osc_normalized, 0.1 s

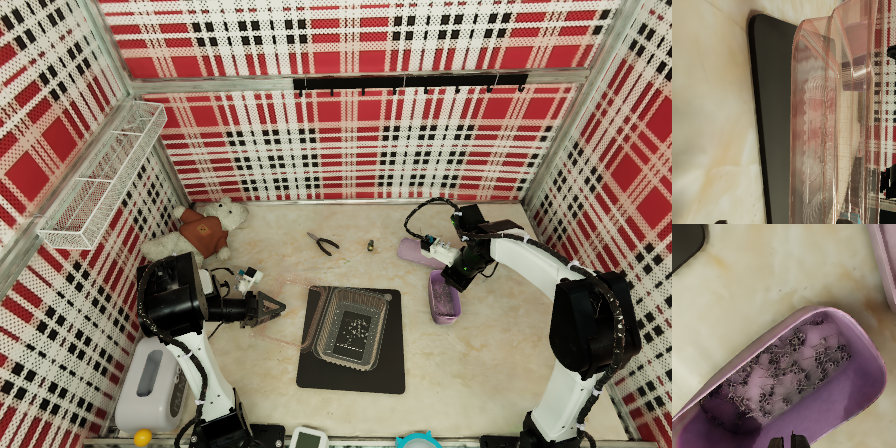R 366 -182 101, 16 15 -97, 77 -63 3, 5. L 295 261 49, 21 -90 -39, -8 -41 91, 48. Camera -148 64 899, 66 5 -75, 5 -100 -3

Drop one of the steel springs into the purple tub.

[0.000, -0.002, -0.021, 0.002, 0.002, 0.004, 0.94, 0.000, 0.000, 0.000, 0.000, 0.000, 0.000, -0.01]
